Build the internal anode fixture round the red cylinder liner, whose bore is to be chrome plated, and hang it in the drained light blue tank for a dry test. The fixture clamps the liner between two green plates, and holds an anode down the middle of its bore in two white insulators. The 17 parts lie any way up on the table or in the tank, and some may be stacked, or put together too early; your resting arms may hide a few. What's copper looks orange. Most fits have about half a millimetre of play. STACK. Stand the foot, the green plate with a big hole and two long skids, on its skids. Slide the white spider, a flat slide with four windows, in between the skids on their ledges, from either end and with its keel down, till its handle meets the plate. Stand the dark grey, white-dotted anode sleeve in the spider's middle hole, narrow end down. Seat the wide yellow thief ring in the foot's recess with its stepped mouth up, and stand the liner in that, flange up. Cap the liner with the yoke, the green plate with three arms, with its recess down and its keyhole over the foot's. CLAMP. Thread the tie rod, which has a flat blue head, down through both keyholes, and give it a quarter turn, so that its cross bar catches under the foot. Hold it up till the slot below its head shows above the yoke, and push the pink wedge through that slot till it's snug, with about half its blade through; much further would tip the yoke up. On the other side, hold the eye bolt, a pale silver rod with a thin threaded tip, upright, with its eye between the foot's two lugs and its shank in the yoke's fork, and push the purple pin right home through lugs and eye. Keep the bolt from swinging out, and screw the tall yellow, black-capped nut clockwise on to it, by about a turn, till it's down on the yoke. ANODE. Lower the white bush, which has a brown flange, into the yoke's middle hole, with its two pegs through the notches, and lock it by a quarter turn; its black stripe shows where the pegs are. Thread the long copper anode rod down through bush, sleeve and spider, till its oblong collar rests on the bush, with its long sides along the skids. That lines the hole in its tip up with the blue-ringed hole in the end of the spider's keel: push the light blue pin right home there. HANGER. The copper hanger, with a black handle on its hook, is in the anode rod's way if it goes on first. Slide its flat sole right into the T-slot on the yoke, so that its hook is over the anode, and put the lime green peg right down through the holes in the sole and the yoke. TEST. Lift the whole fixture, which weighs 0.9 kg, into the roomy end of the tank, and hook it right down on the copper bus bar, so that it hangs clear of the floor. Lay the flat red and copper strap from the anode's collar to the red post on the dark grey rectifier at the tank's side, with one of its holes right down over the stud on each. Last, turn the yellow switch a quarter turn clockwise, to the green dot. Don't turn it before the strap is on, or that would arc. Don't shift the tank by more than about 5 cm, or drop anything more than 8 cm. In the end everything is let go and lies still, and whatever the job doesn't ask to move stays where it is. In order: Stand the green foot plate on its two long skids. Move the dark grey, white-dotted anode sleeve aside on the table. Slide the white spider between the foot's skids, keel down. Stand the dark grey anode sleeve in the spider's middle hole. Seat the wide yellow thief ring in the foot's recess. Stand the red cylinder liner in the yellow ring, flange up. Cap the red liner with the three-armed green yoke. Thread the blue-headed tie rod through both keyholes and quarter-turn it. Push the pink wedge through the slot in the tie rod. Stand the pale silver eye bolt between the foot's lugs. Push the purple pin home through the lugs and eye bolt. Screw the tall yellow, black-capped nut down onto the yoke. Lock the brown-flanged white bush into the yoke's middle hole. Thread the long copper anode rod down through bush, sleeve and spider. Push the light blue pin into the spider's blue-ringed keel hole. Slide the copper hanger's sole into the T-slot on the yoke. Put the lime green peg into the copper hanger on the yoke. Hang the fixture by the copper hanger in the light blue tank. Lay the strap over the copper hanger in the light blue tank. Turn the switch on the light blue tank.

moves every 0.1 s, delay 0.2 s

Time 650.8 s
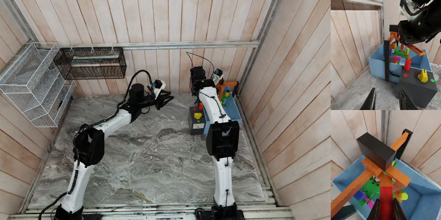C551 R561672421560562550568494426020 L504670415590512541541500409032

R497506502
R498504503503500501490
R498507504503500501490
R498510504
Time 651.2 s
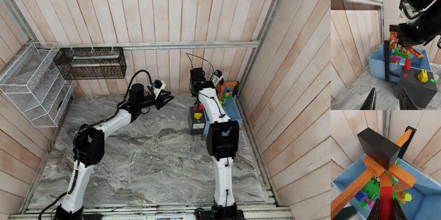C551 R561674422559562552568496427020 L504670415590512541541500409032

R498510503
R498509503
R498508502
R498508502
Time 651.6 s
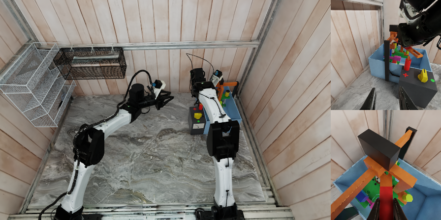C551 R561674422559561553568498427020 L504670415590512541541500409032

R498508502
R498506501
R498504501
R498503501
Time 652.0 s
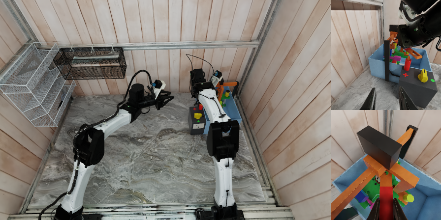C551 R561675423559561553568498427020 L504670415590512541541500409032

R498502501
R499501501
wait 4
R499502501
R499503502500499499490
R500504503
R500505505
R500506505
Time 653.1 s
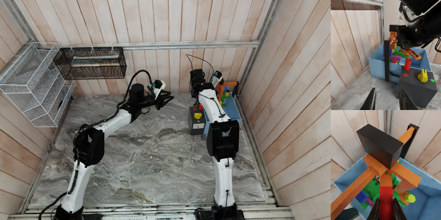C551 R561676423559561554568499426020 L504670415590512541541500409032

R500507505
R500507507
R500507509
R499509509
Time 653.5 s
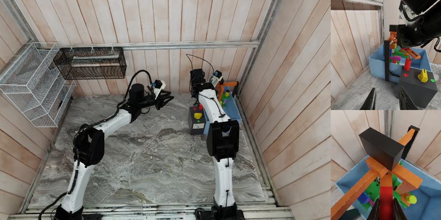C551 R561675424558560554568501426020 L504670415590512541541500409032

R499513508496499499490
R500513506496499499490
R500513504495499499490
R500513503495500499490
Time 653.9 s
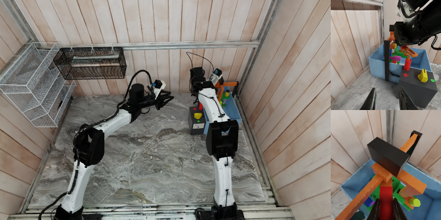C551 R560673426558559556568503427020 L504670415590512541541500409032

R501513502495500499490
R501513502496500498490
R501513501496500498490
R501513501496500498490
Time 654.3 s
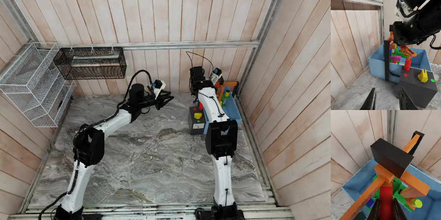C551 R560673427558560556568503427020 L504670415590512541541500409032

R501513501496500498490
R501510500497500499490
R501504499
R501498499
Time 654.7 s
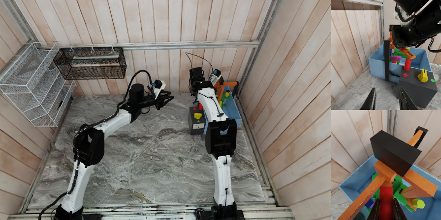C551 R560676427558561554568500427020 L504670415590512541541500409032

R501498500
R501498500
R501498500
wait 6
R502500500
R503500500499500499490
R503501500
R502502500
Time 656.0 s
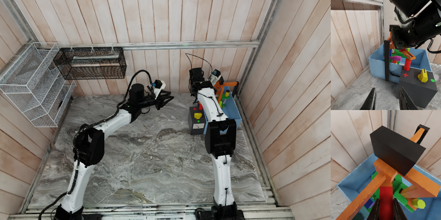C551 R560677427558561554568500427020 L504670415590512541541500409032

R502504500
R502505500
R502505500
R502506500
R502507500
R502507500
R502509500
R502510500
R502511500
R502511500
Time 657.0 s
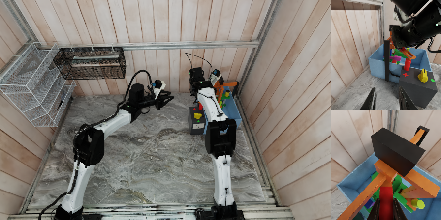C551 R560676427558561554569499427020 L504670415590512541541500409032

R502510500
R502510501
R501510501
R500510501
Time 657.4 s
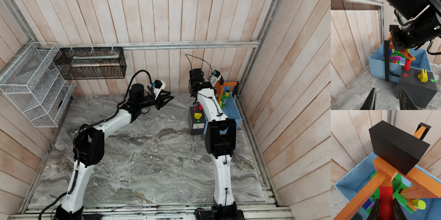C551 R560678427559561553568498427020 L504670415590512541541500409032

R500510501
R500510501
R500508501
R500506501
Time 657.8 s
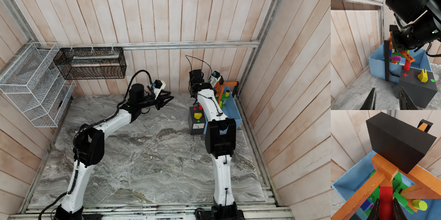C551 R560680427559561553568498427020 L504670415590512541541500409032

R500506501
R500505500
R500506500
R500503500
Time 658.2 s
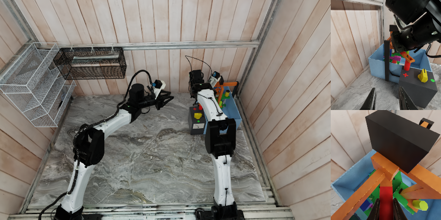C551 R560680427559561553568497427020 L504670415590512541541500409032

R500500500500500500490
hold
hold
hold
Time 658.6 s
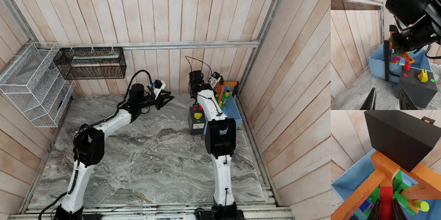C551 R560681427559561553568498427020 L504670415590512541541500409032

R500500500500500500519
R500500500500500500519
R500500500500500500516
hold
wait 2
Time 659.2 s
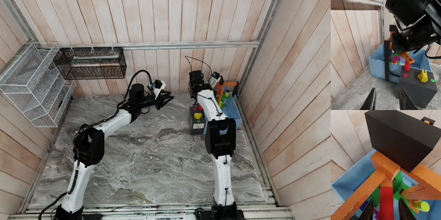C551 R560681427559560553568498427037 L504670415590512541541500409032

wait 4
R497494496
R493488494
R490482490
R488475488
R482467484501497500500
R477459480502494500500
R476456478502483501500
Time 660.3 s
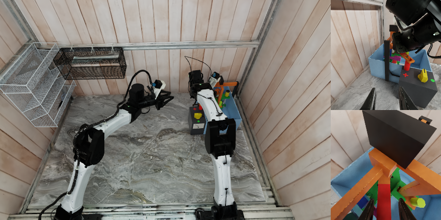C551 R560680425559562552568495427037 L504670415590512541541500409032

R477457476502473501500
R478463481502464501500
R476467490504460502500
R477472497505457502500
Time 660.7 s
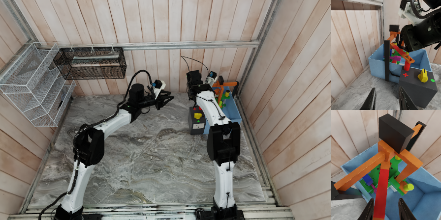C551 R554673417551563558578493438037 L504670415590512541541500409032

R477477497504456502500
R475478496504454502500
R472477494505453502500
R471477492505453502500
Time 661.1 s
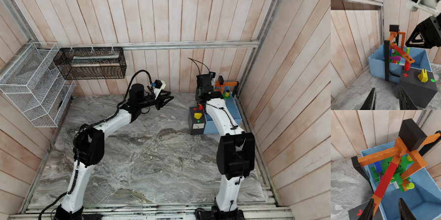C551 R551670413527566571595494470037 L504670415590512541541500409032

R471478489505452502500
R471481487505452502500
R470484483504452502500
R470489479503451503500
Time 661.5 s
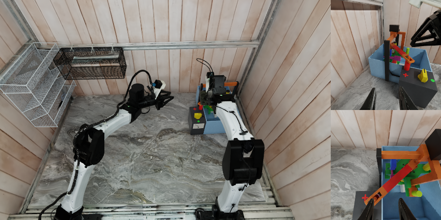C551 R549668411497567575599495509037 L504670415590512541541500409032

R469490476502451503500
R471491476503451503500
R472497477502451504500
R473509474499451504500
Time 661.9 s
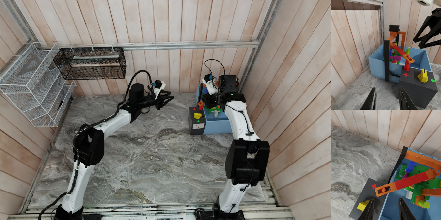C551 R546667407468566567588495547037 L504670415590512541541500409032

R474515471497452505500
R475518469497454505500
R476518468497457506500
R479519471497468507500
